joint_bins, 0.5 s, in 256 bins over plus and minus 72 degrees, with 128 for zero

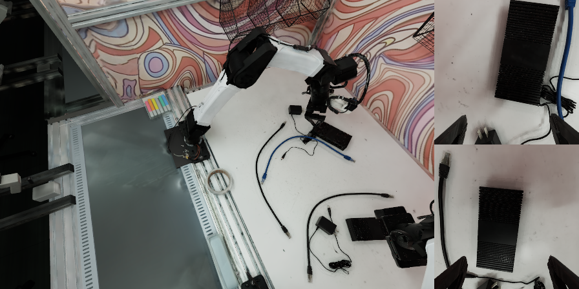R joints 9 105 80 -49 3 25, 398 -246 85, 27 0 -96, -26 -96 -7, 91. L joints -11 122 100 -48 10 38, 482 183 73, 30 -23 -93, -75 -66 -8, 91. Camera -62 -102 710, 18 44 -88, 92 -38 0

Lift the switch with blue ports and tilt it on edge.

131 149 158 113 127 134 255 127 149 164 116 130 134 255
